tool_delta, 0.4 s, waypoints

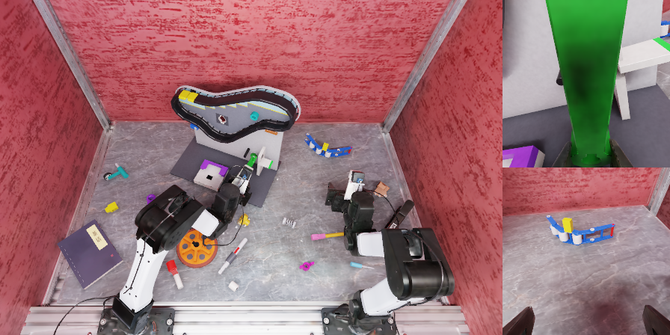R 335 863 522, 8 35 93, 100 1 -9, 91. L -4 906 583, 31 26 92, 89 26 -37, 30. Camera 962, 2 82 57, 100 -3 0

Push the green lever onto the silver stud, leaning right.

R500500500 L500500502501500501470
